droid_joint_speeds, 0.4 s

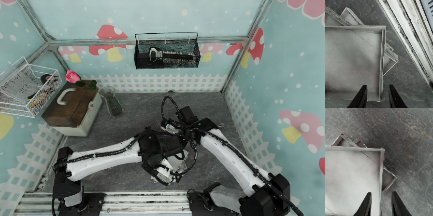R joints 28 75 63 -57 -12 -28, 243 -141 166, 22 35 -91, 84 -54 0, 29. L joints -72 112 107 -82 -1 55, 120 -53 163, 3 -4 -100, -80 59 -4, 29. Camera -53 -79 796, 62 0 -78, 0 -100 0

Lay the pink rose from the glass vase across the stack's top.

[-0.13, -0.03, -0.03, -0.02, 0.00, 0.01, 0.68, 0.19, -0.75, -0.94, 0.77, -0.06, -0.19, 0.61]
